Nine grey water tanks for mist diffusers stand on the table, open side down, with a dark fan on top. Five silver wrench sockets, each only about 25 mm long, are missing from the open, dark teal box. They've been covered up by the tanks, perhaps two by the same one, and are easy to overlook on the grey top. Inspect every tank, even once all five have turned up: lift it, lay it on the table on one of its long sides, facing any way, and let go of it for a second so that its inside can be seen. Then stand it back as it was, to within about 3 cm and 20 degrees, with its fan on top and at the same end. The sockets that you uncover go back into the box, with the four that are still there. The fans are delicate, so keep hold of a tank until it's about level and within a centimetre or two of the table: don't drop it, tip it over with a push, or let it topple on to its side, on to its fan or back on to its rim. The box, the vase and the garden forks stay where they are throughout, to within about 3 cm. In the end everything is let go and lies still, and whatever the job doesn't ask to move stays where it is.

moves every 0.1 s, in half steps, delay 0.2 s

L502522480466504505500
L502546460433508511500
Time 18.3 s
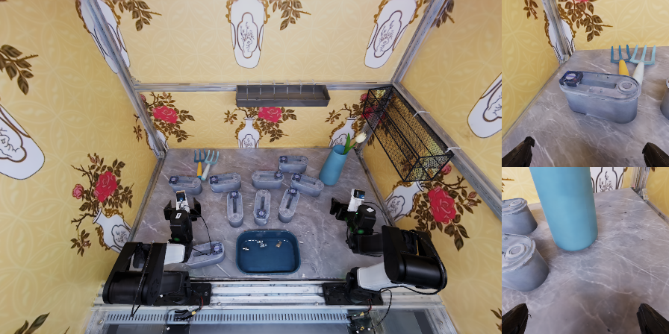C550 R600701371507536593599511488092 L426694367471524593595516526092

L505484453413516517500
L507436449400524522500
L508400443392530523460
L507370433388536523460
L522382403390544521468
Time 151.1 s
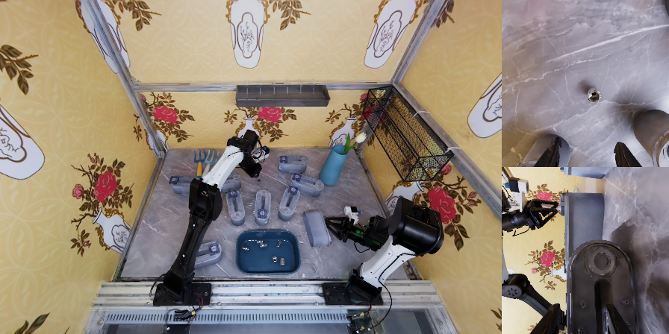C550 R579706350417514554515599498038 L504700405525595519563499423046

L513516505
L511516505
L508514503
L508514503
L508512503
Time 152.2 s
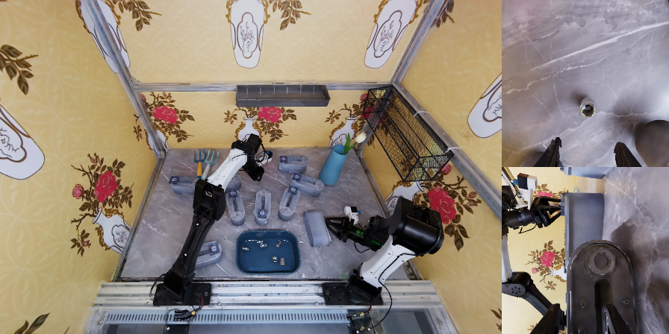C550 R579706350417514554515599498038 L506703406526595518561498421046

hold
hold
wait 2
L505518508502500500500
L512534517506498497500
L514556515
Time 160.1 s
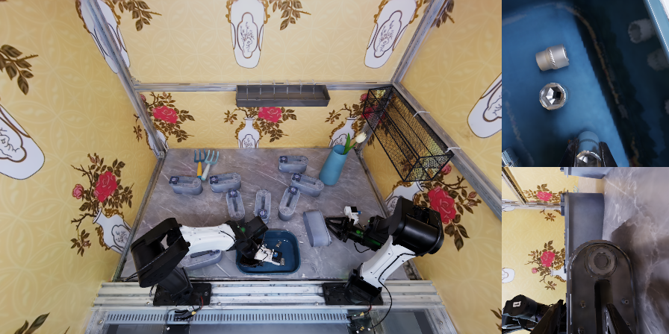C550 R579706350417514554515599498039 L509717310542589483466497406019

R449504489500476500500 L469464491493494513500
R456504500500478500500 L442436502491480515500
R465504510500480500500 L423416518492464517500
R478504518502484500500 L391406535492440521500
R484506520500488500500 L372404543490422525500
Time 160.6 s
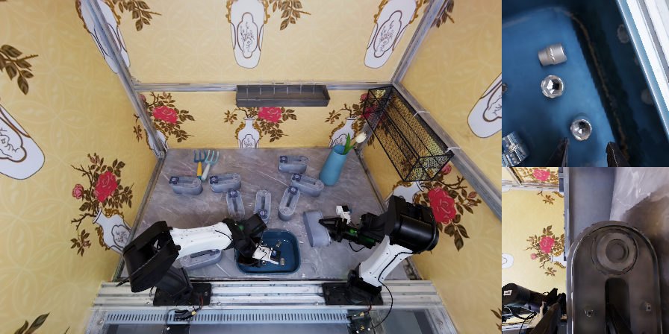C550 R570706348410514541515599500039 L505708311542589484472496404032

R491506511500492500500 L368412549490412525500
R492506505 L372422551488408525500
R496506502498498500461 L379444552488408523500
R496506502498498500461 L383458556488406521500
R496506502498498500477 L386474562490406517500
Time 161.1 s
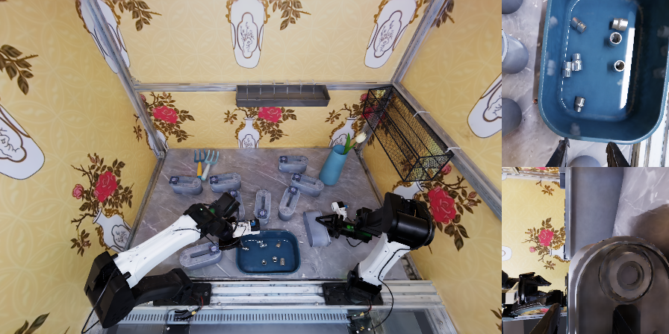C550 R568706350408514537516599502024 L485687323541591505523495403032

R496508502500498500477 L390482567493406515500
R493482495490498503477 L390492569495406513500
R493456487481498506490 L388496568495406513500
R492402483479500508490 L384498564495406511500
R494354484483500508490 L379498560495406511500
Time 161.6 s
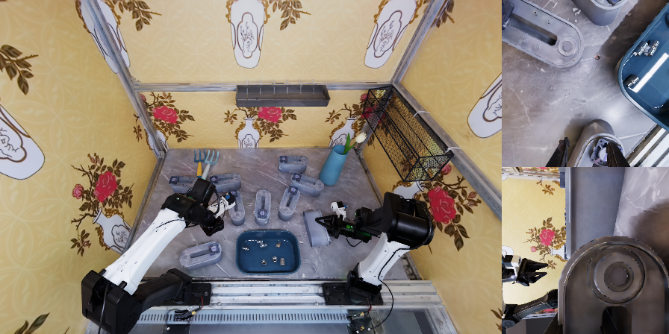C550 R568704349408515536515599497024 L464683337526594524577494437032

R491320495493498507490 L372502551495408511500
R488312501493494507490 L366500546497408510500
R458342526494478505490 L365502540499412508500
R433370551494462503490 L367504540501418508500
R403428578503448488490 L389508533501434508500
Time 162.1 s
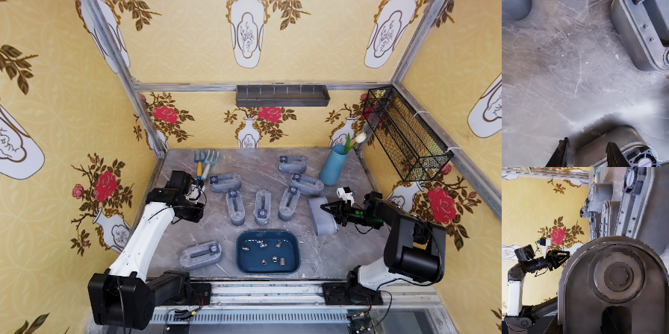C550 R567674353407516533517598502024 L443683346510595530598495483032

R395474597512444475490 L409512531501448508500
R399504593524448461490 L436514523501466508500
R408510586536450454490 L451514517499476506500
R419504576545454451490 L467508509499484506500
R427502572551454451490 L476506504499488506500
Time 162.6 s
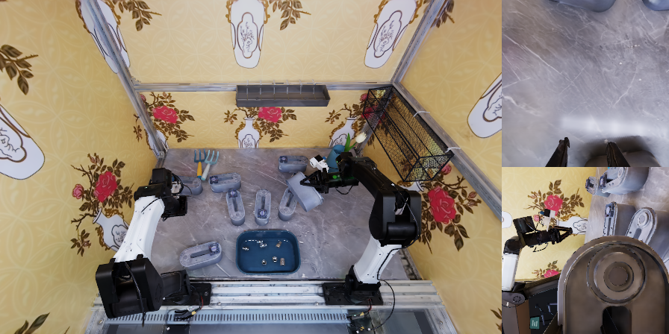C550 R542666376406534496532591527024 L428686350500595530599496513032

R433506571558458454490 L480504504499490506500
R435508575562458458490 L482504502499490506500
R443508576573466466490 L482504502499492506500
R450506577582470474490 L482504500499492506500
R457512569584474475490 L484504500499494506500
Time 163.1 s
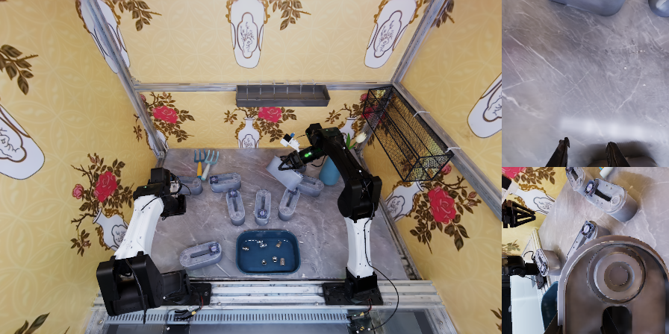C550 R525665392419558493538562569024 L427686351499595531599496515032

R456508579590476477490 L488504499498494504500
R456544579585474467490 L494504499
R454576579580472458490
R470628557559470448490
R486668538538468438490
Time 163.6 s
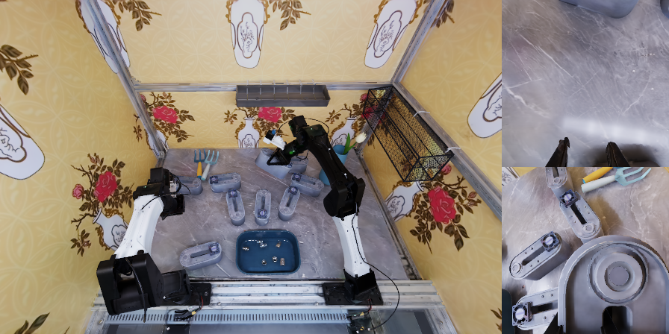C550 R514674401433573511528511595024 L425687351495595530598499518032

R500662524519476446490
R506638519510480459490
R508586515506488477490
R503544514505494491490
R499516514506498497490
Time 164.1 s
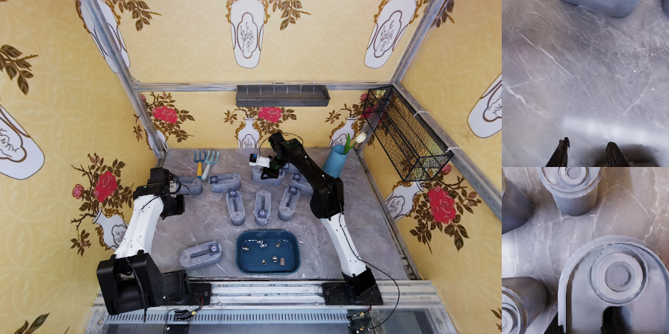C550 R512704402454589507515501599024 L425687351495595530598499519032

R497512512
R497512508
R497512506
R497506506
R495498509
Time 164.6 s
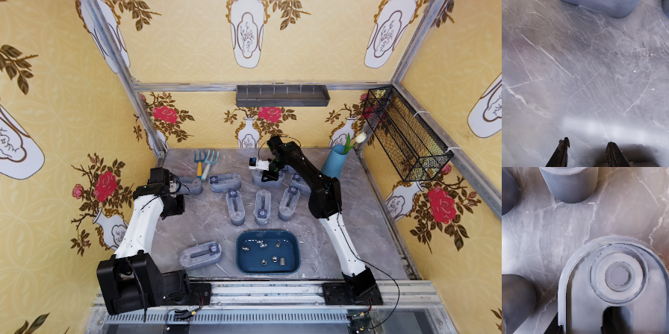C550 R513707402456590507515500599024 L425687351495595530598499519032

R497498508
R497498506
R496498504
R498498502
hold
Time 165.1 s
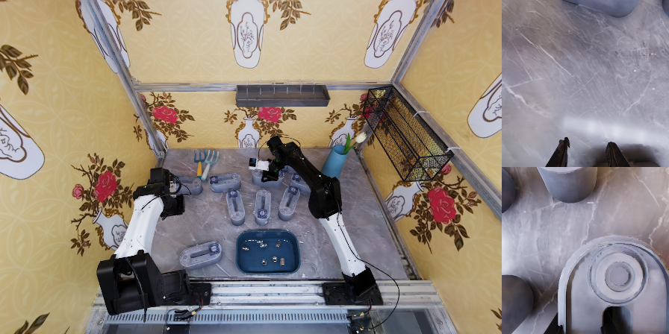C550 R513706403455589508514498599024 L425687351495595530598499519032

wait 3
R500512498496500498490
R500524498492500499490
R500528498492500499490
R501528494492500497490
R503514492494500499514
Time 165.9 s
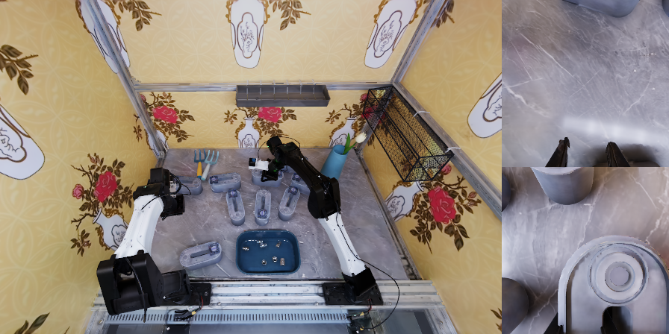C550 R512709404456589508514498599024 L425687351495595530598499519032

R501502494496500500512
R501502494496500500511
R502502496
R502502496
R502502496
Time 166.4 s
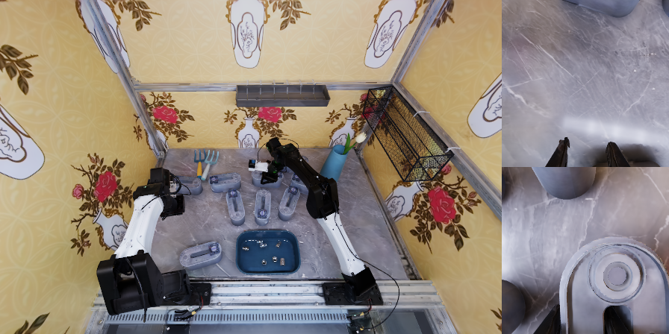C550 R512710404456590507514500599035 L425687351495595530598499519032

R507482493498500500500
R513462493500502502500
R519432494504502504500
R526400497511504505500
R538348514527502509500
